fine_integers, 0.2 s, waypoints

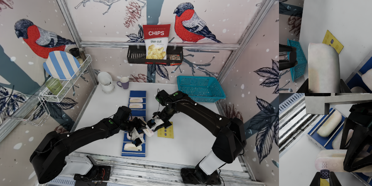R 195 -49 176, -30 49 -82, 79 61 8, 12. L 213 6 137, 12 -82 -56, -29 51 -81, 38. Camera -102 9 802, 68 4 -73, 3 -100 -3
19482,-4930,17586,-11181,-23393,-4489,1172,21329,589,13706,4921,-27062,14512,3849

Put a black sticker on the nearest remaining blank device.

19484,-5007,17207,-11262,-23412,-4595,644,21328,588,13706,5033,-27124,14504,2642
